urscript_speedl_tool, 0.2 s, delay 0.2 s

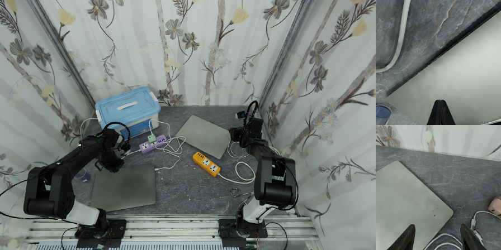R 259 757 582, -19 58 79, 98 2 22, 56. L -355 815 374, -1 100 -1, 86 1 -51, 0. Camera 887, 0 78 63, 100 0 0

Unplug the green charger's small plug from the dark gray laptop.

speedl(in_tool([0.007, -0.133, -0.011, 0.38, -0.01, -0.26]), a=5) # right
rq_move(103) # right
speedl(in_tool([0.000, 0.000, 0.000, 0.00, 0.00, 0.00]), a=5) # left
rq_move(255) # left
